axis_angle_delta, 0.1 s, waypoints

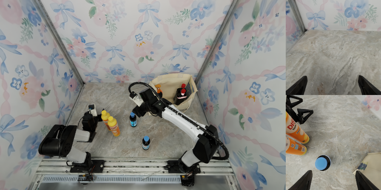R 306 -7 229, 43 53 -73, 81 -58 6, 70. L 362 311 93, 95 10 -29, 10 -99 -2, 92. Camera -126 -41 889, 63 0 -78, 0 -100 1

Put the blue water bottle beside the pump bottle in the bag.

right position: -0.3 2.0 -3.0; rotation: 0.30 0.48 -0.82 5.1; gripper: 7.2
left position: 0.0 0.0 0.0
